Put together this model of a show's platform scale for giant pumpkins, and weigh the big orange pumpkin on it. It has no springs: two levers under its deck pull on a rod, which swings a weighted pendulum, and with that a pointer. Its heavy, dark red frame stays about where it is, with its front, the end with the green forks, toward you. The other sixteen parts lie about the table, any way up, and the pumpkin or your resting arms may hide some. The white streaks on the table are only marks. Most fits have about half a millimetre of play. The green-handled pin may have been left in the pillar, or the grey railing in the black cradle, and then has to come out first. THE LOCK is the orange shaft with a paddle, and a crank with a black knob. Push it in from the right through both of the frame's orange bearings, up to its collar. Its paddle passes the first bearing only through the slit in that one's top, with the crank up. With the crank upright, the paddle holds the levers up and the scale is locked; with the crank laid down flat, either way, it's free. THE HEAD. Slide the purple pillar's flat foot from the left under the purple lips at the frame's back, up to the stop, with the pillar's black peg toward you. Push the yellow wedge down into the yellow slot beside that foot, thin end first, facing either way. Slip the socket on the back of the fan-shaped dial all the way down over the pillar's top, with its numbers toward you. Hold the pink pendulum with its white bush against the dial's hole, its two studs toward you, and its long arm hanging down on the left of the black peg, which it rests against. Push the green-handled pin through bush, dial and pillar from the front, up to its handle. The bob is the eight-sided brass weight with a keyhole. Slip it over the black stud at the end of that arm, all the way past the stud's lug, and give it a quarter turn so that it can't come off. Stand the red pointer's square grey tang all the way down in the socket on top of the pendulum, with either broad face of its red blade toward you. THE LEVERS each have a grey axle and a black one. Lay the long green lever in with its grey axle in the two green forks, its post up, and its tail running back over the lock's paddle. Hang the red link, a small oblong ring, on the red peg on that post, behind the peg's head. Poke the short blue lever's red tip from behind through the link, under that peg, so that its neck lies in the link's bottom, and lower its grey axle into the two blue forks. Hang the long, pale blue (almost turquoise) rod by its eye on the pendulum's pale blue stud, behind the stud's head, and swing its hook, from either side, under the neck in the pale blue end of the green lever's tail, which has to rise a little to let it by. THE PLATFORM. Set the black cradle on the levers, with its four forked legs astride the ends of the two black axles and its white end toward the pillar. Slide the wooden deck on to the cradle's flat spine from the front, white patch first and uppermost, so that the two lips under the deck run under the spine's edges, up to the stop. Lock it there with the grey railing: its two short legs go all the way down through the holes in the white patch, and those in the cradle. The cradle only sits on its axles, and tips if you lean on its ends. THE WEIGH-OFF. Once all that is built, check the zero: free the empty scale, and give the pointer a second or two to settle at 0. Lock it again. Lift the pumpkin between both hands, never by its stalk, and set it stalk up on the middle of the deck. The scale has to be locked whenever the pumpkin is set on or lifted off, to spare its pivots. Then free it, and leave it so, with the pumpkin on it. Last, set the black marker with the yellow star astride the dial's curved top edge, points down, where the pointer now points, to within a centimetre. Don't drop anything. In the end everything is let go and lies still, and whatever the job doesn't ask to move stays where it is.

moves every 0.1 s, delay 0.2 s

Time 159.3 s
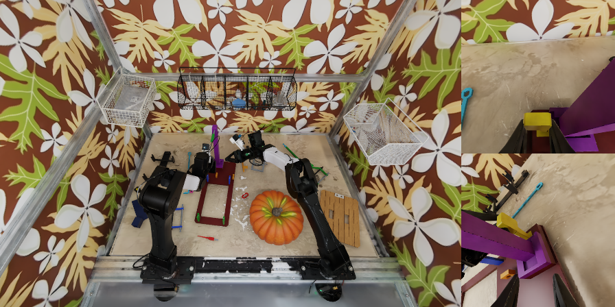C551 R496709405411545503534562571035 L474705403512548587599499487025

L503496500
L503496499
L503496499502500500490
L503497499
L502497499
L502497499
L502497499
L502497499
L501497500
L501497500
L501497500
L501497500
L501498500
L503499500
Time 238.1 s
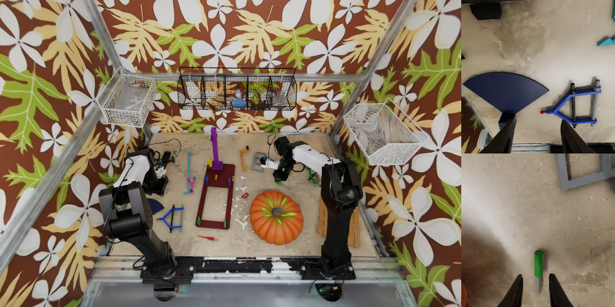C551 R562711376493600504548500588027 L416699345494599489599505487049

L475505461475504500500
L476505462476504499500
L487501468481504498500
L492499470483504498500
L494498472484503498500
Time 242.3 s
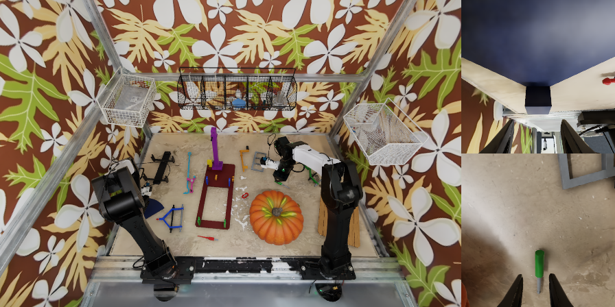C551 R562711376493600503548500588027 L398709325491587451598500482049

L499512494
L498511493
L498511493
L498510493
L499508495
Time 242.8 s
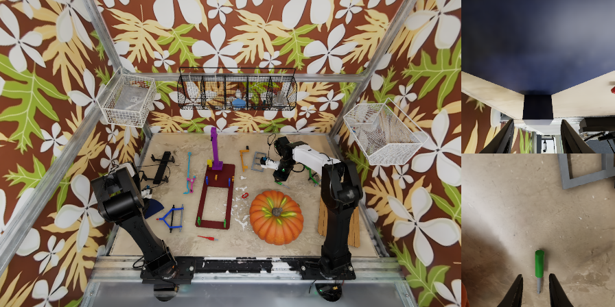C551 R562711376493600503548500588027 L398712323491587452598500482049

L499505496
L500504496
L500504495
L500504495
L500503496
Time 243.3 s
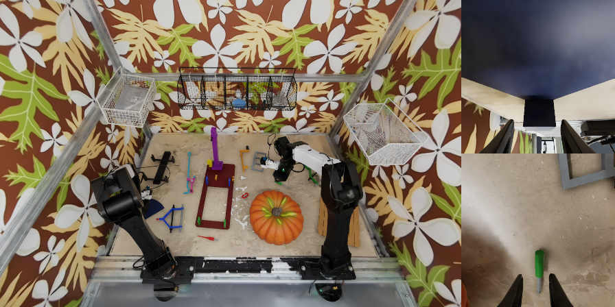C551 R562711376493600503548500588027 L398714323491587452598500482049

L499501498
hold
hold
L501500499500499500460
L501500499500499500460
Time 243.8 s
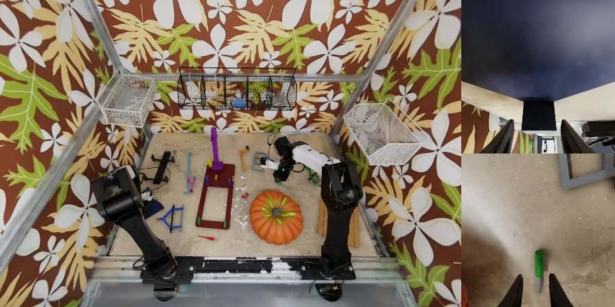C551 R562711376493600503548500588027 L397714322490587452598501481049

L501500500500499500470
L501500500500499500471
L500500500500499500471
L500500500500499500471
hold
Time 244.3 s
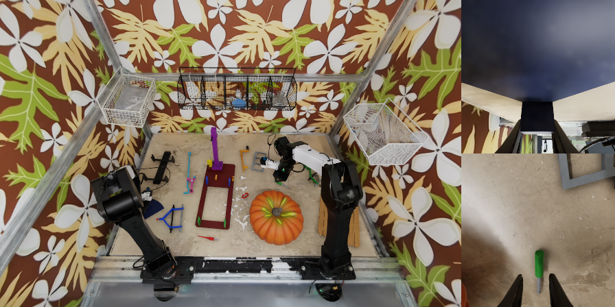C551 R562711376493600503548500588027 L398714322490587451598500481030

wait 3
R497497500504496501518 L501492500
R493493500507493503518 L502484500
R489485501511488505510 L504479502501502500490
R485478505515485508500 L505474504503503500490
R481473507518483509500 L508473508507506500490
R478473506519482510500 L511473511511509500490
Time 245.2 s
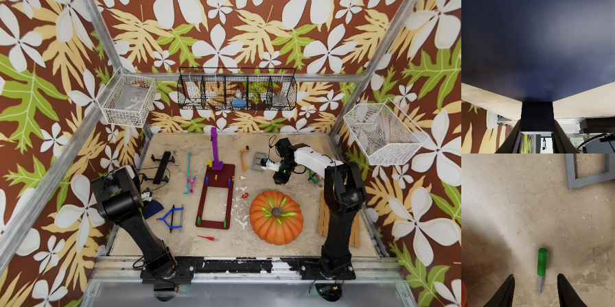C551 R562709375489599510542496591045 L398713321492586450598499482030

R474472506519481510500 L516475514514513498490
R471471506519480510500 L521478513515516497490
R469469506520480510500 L524480514517518496490
R468468505520480510500 L525480518520519496490
R467467505520480510500 L526480521522520496490
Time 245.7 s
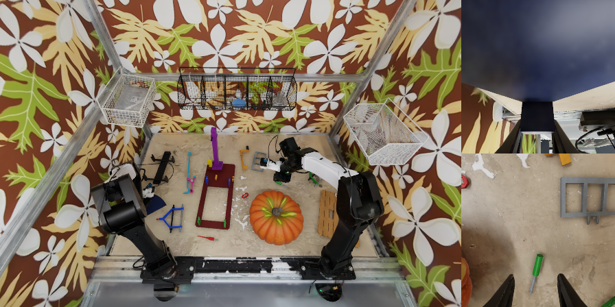C551 R555699375475593526524480595045 L403705323487592462596502471030

R466465506520480511500 L526480523523521496490
R465464505520480511500 L526480524523522496490
R464463503520480511500 L526480525523522496490
R463462503521479511500 L527480525524522496490
R462461502521479511500 L527479526524522496490
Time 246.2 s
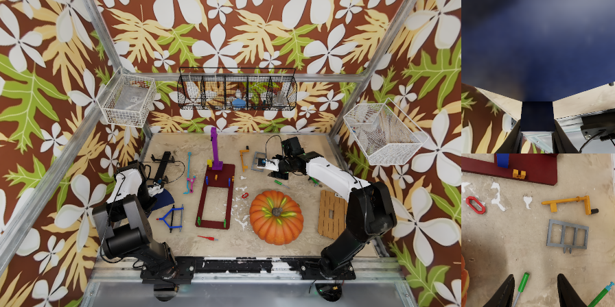C551 R545687375457582538507461592045 L412698328485598488587507452030

R462461502521480511500 L528478526524522496490
R462461501521480511500 L528477527525522496490
R462461501521480511500 L528477527525523496490
R462460501521480511500 L529477527526523496490
R462460500521480512500 L529475528526523496490
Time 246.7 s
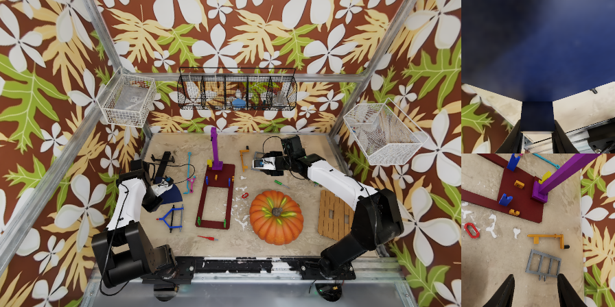C551 R534675375439567542493442581045 L421693332489599513575516436030

R462459499522480512500 L530474529527523496490
R463458499523480512500 L530472530527523497490
R463458499523480512500 L531472530528524497490
R464459499523480512500 L532470529528524497490
R465461500523480512500 L532469529528524497490
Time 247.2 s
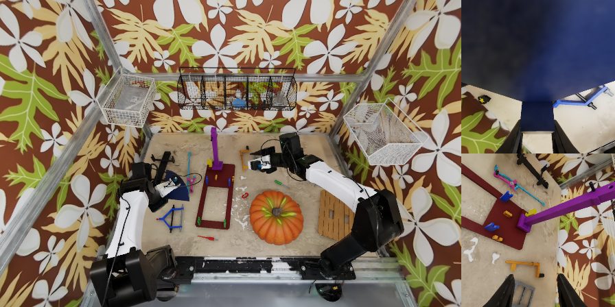C551 R522664374423550539484425564045 L431687338500593536560529426030

R465463501522480512500 L532467529529524497490
R466466502522480512500 L532466529530524496490
R468469501522480512500 L533465529530524496490
R470472500523480512500 L534463528531524497490
R473474501523480513500 L535461528531525497490
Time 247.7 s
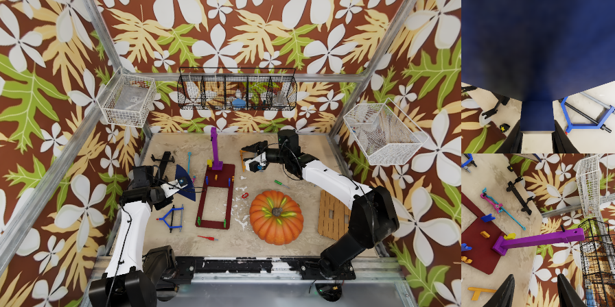C551 R513655373410532530482411543045 L439682344514582555545544422030

R476475502523480513500 L535459527532525497490
R477477501523481512500 L534458526532525497490
R480478500522482511500 L535457525533525497490
R480481498519485510500 L536455523533525497490
R480484498515488508500 L536454522533525497490
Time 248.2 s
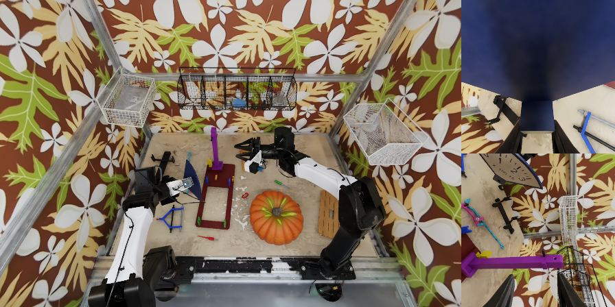C551 R505650373402515514487403519045 L449677350532567567531560426030

R475489499511492506500 L536453521534525497490
R469492500508495504500 L536454520534525497490
R474494501505497503500 L536455519533525497490
R483497504504499502500 L536454517533525497490
R492498507503501502500 L535453516534525497490
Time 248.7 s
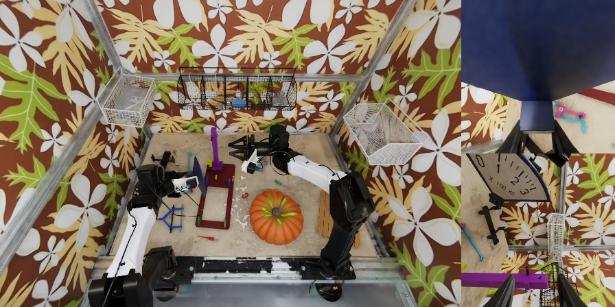C551 R498647371400508503492401507045 L459670357551547572519575437030

R494498508503502501500 L535453514534525497490
R494498508502502501500 L535453512535524498490
R494499508502502501500 L535452510535524498490
R495500507 L535452507535524498490
R496501504 L532454505533523498490
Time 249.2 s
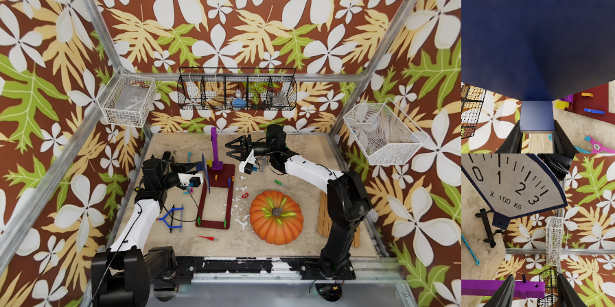C551 R496646372400508503493400506045 L469664364570527567510588454030

R497500502 L526456502530519498490
R498498500 L522455501529516498490
R499498500 L520455500527514498490
L519457500525513498490
L517460499522512499490
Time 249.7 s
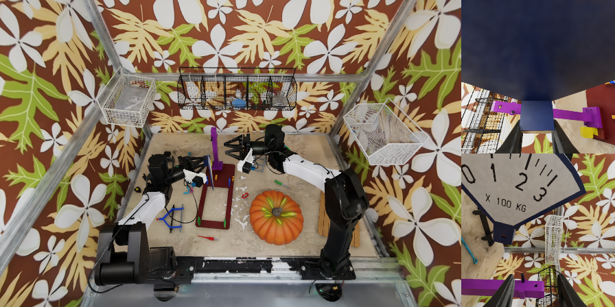C551 R495646373400507504493400505045 L476659368581512557507595470030

L514462498520510499490
L514464497519509499490
L514467497518509499490
L514468498518509499490
L511470497516508499490
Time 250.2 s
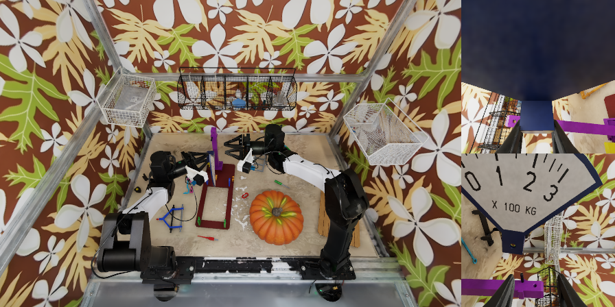C551 R495646373400507504493400504045 L480655370586506551506598479030

L509472496515506499490
L508473494513505499490
L507475495512505500490
L507476495511504500490
L506477495511504500490
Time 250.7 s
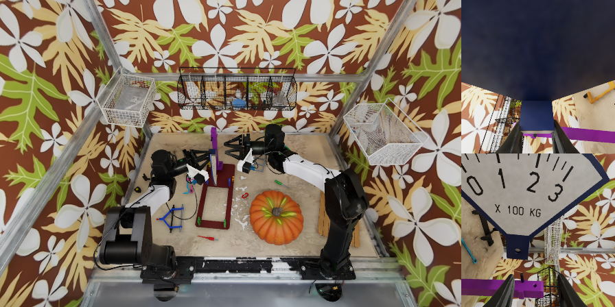C551 R495646373400507504493400504045 L481653370588502548506599484030

L505481496509503500490
L503486496507502500490
L501491497504501500490
L500494498
L500496499
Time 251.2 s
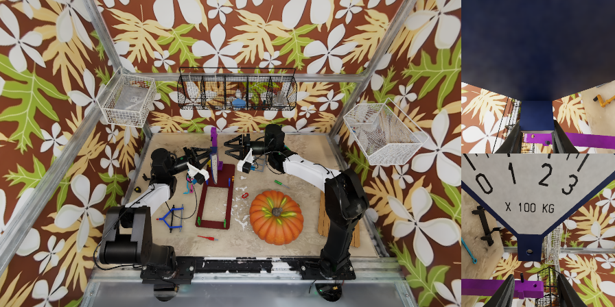C551 R495646373400507504493400504045 L483649370590498544506600492030

L500497499
L500498500
hold
hold
hold
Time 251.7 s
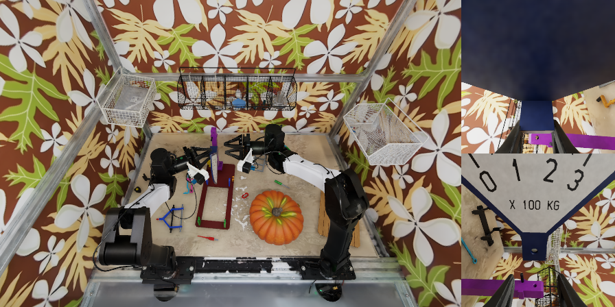C551 R495646373400507504493400504045 L483647369590497544506600494030

hold
R494502499
R489503498498500501500
R487503497
R486502498
R488498500
R489496502
R490497502
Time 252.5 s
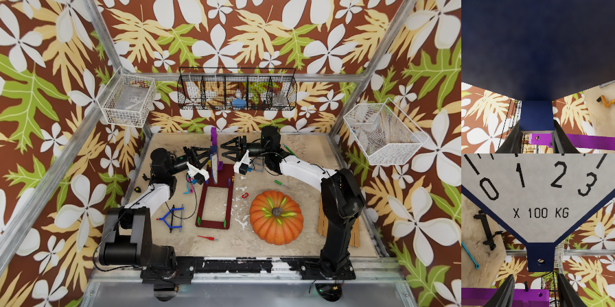C551 R491648372400507503493401507045 L483647369590497544506600494030

R490498501
R490499501
R492499501
R495498501
R497498501
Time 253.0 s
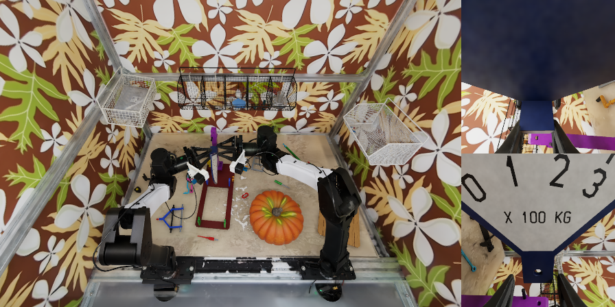C551 R488648372400507503493400507045 L483648369590498544506600493030

R498498501
R498499501
hold
hold
hold
R500498500
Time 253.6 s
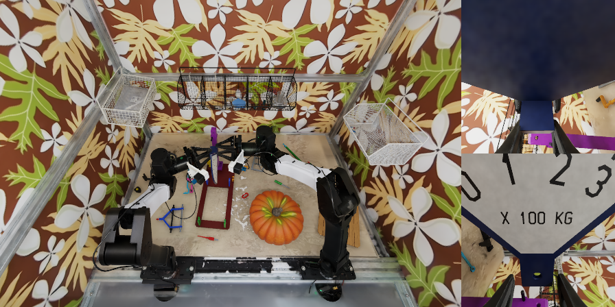C551 R487648372400507504493400507045 L483648369590498544506600493030

hold
hold
R500499500500500500460
R500499500500500500460
R500499500500500500471
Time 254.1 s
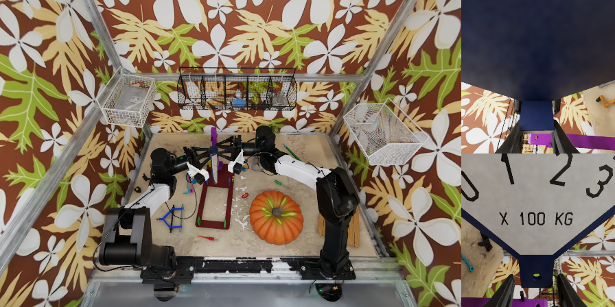C551 R487647373400506504494400506030 L483648369590498544506600493030

R500499500500500500471
R500499500500500500471
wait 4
L499500500500500500514
L499500500500500500513
L500500500500500500511
hold
R501502499
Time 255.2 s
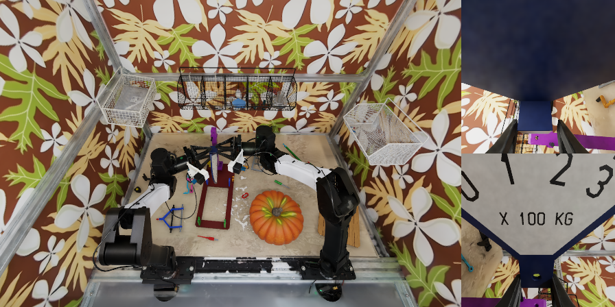C551 R487647373400506504494400506030 L483648369590498544506600493041

R501502499
R501502499
R500502499
R501502499
R501502499
R500502499
R500502499
R500502499
R501502500
R501502500
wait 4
R500499500 L488501495
L476501491500499500500
R500497501498503503490 L469503488
R500495502495506506490 L469505486
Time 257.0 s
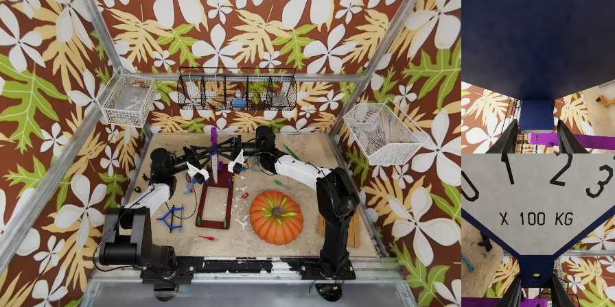C551 R487647373400507504494400506030 L481647370589498545506600493041

R499491504492510510490 L471511492502501502500
R498483506491513514490 L470515500505499503500
R498476507492514516490 L469520511507497505500
R499472509492515517490 L469525519508496506500
R501472509494514516490 L473523520509496506500
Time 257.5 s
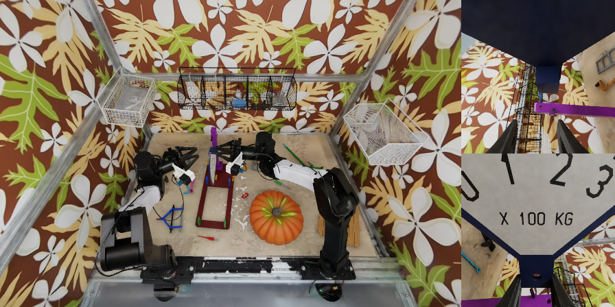C551 R486650373401501514502402518030 L466648370587497550505600497041

R502473510494514516490 L473517522512496507500
R502475510493514515490 L472513524514495507500
R502476510493513515490 L472512524514495507500
R502478511493514515490 L471514524514494507500
R502479512492514516490 L470515525514494508500
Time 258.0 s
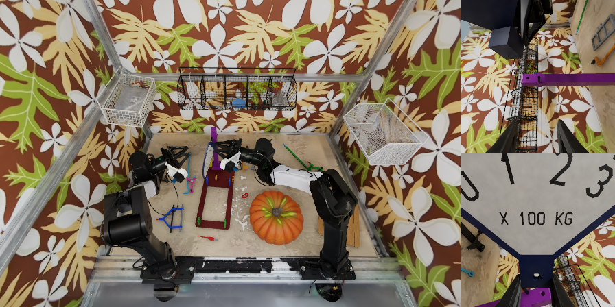C551 R485646376405489529519406527030 L455657380583497556500600506041

R502483511493513514490 L474513521512495507500
R502485512491514515490 L477512518511495506500
R502488515489516516490 L480511515510495506500
R501490517487518518490 L486508510507496505500
R501491519487518519490 L490506506505497503500
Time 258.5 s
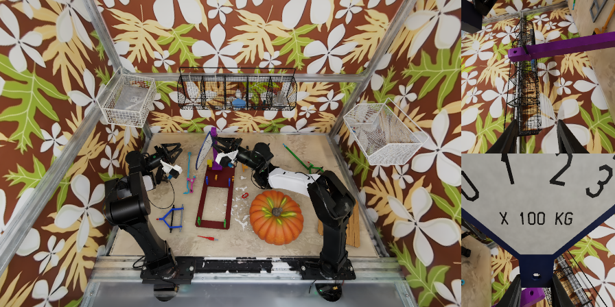C551 R485640378413478544538413532030 L446661388579495561493598517041

R502490520487519519490 L494504503503498502500
R504485521487520520490 L495505502
R505479521488520521490 L495506502
R505477521489520522490 L495507502
R505481521489520522490 L496506502
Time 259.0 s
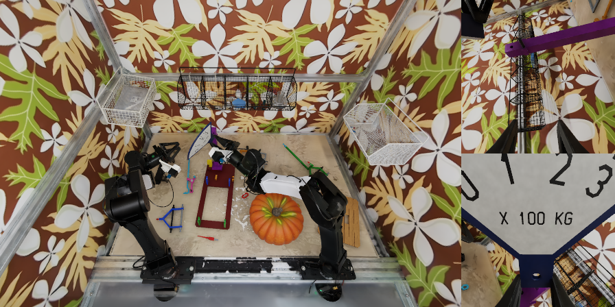C551 R483641383428475565558428537030 L444661389579495562490597521041

R504486521488520521490 L497504502
R504490519487519520490 L499502501
R504492518487518519490
R505494517487518518490
R505497517487518517490
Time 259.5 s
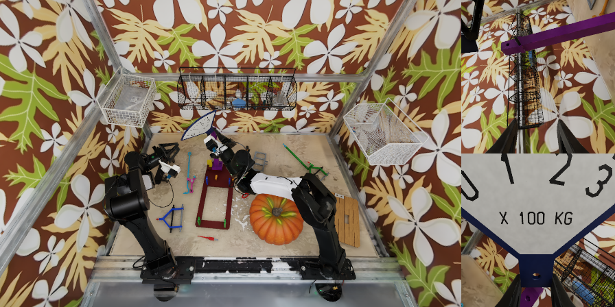C551 R482637388450472582580448531030 L443662390578495563489597522041

R504500516487517516490
R503501514487516515490
R503503513488516514490
R503503512488515514490
R502505510488514513490
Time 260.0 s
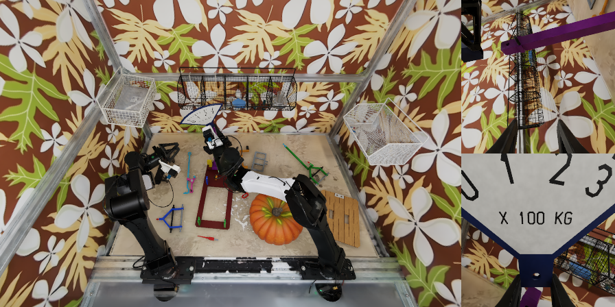C551 R482635393472477593593469520030 L443663390578495563489597522041

R502506509488514513490
R502507508489513512490
R501508507489513511490
R501510506490512510490
R501510505490511509490
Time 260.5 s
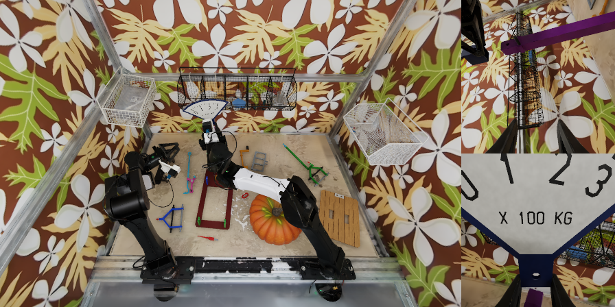C551 R483636396490486599599487508030 L443663390578495563489597522041

R501511504490510508490
R501510503491510508490
R500512502493508505490
R500515501495505503490
R499517501496503501490
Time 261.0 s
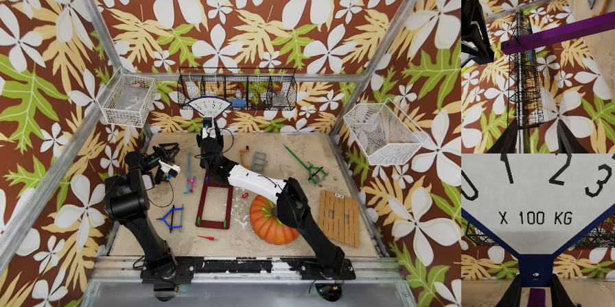C551 R483637397503495600600500497030 L443663390578495563489597522041

R499515501498502500490
R498513501
R498510501
R498510501
R498509501
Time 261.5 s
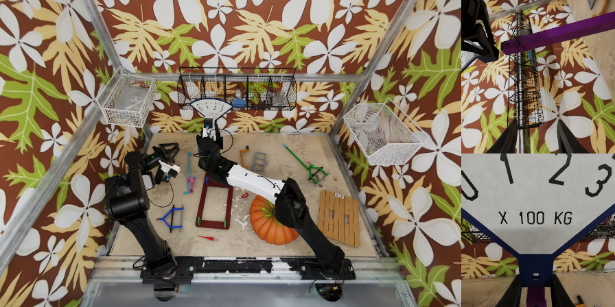C551 R483640397506498600600501494030 L443663390578495563489597522041

R498509501
R498508501
R498507500
R498504500
hold
R500498499
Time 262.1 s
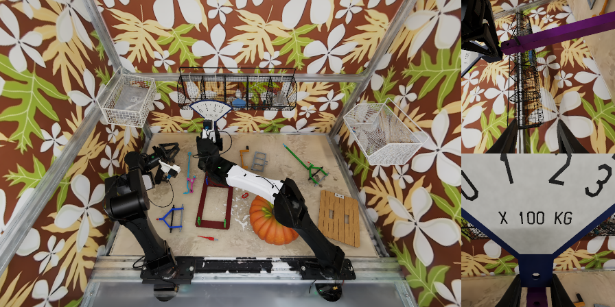C551 R483643398506499600600500494030 L443663390578495563489597522041

R500497499
R500497499
R500498500
hold
R500498500
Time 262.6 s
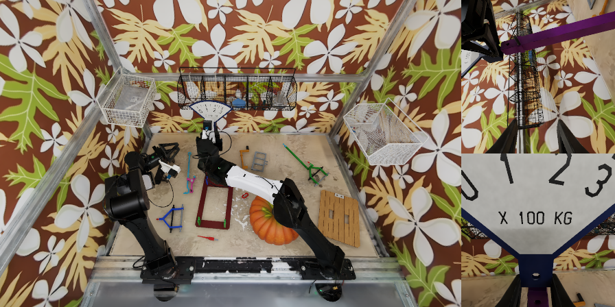C551 R483643398506498600600500494030 L443663390578495563489597522041

R500498500
hold
R500498500
R500499499
R501501499
R501502498500501500490
R501504498
R501505498500502499490
R501507498
R501506498
R501507499
R500506500
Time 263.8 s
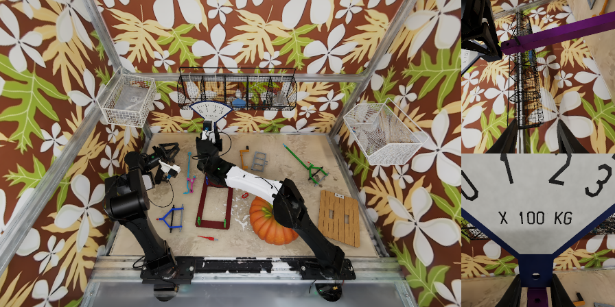C551 R483643397508498600600501492030 L443663390578495563489597522041

R500505500
R500504500
R500505500
R500505500
R500504500
hold
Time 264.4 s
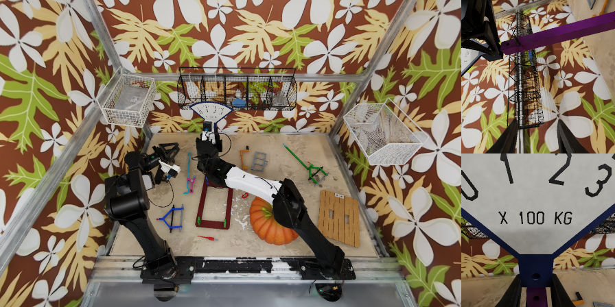C551 R483644397508498600600500492030 L443663390578495563489597521041

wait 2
R500502500
R500503500
R500504500
R500504500
R500503500
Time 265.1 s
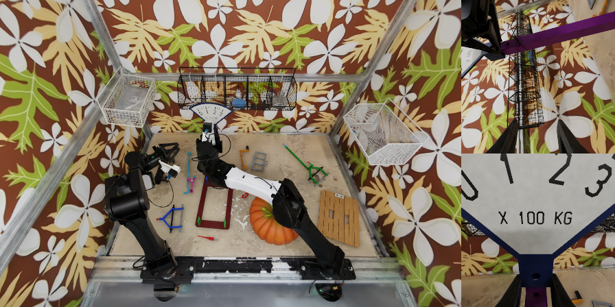C551 R483645397508498600600499492030 L443663390578495563489597521041

R500503500
R500503500
R500504500
R500503500
hold
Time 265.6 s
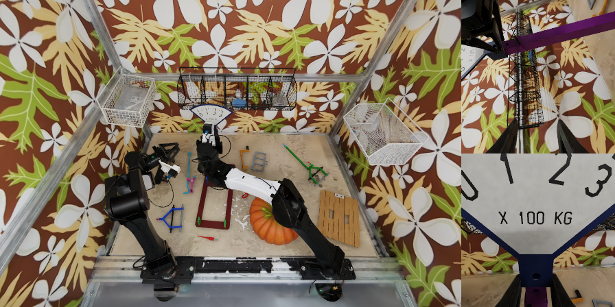C551 R483647397508498600600499492030 L443663390578495563489597521041

hold
hold
R499503500
R499507500
R500510500
